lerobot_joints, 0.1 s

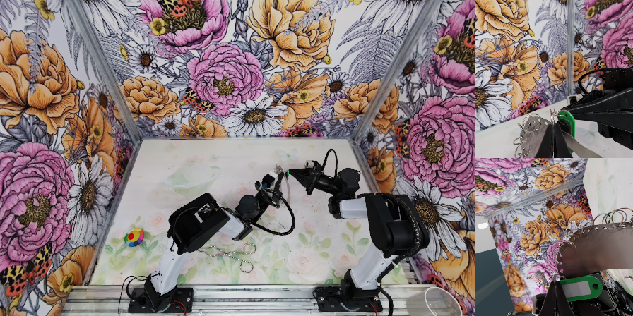R joints 1 101 37 72 -66 118, 368 -143 210, 38 92 5, -28 17 -94, 1. L joints -52 123 55 83 -11 4, 358 -102 201, 74 -62 26, -64 -77 -2, 2. Camera -138 58 886, 65 0 -76, 0 -100 0
{"right_j1.pos": 0.9, "right_j2.pos": 100.9, "right_j3.pos": 37.4, "right_j4.pos": 72.2, "right_j5.pos": -65.8, "right_j6.pos": 118.2, "right_grip.pos": 1, "left_j1.pos": -52.0, "left_j2.pos": 122.6, "left_j3.pos": 54.7, "left_j4.pos": 83.2, "left_j5.pos": -11.4, "left_j6.pos": 3.7, "left_grip.pos": 3}

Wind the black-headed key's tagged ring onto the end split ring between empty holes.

{"right_j1.pos": 1.0, "right_j2.pos": 101.5, "right_j3.pos": 37.4, "right_j4.pos": 71.4, "right_j5.pos": -66.5, "right_j6.pos": 118.0, "right_grip.pos": 0, "left_j1.pos": -52.1, "left_j2.pos": 122.3, "left_j3.pos": 54.5, "left_j4.pos": 87.1, "left_j5.pos": -11.5, "left_j6.pos": 3.8, "left_grip.pos": 0}
